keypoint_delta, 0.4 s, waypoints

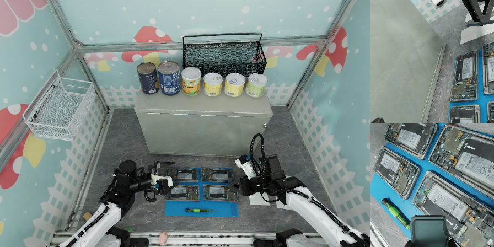R 180 796 305, -69 68 24, 71 57 42, 26. L -66 726 328, 90 23 38, 16 62 -77, 77. Camera 908, -2 78 62, 100 3 0

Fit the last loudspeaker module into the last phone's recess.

R473493519468438471435433493 L505508510507489489519451465
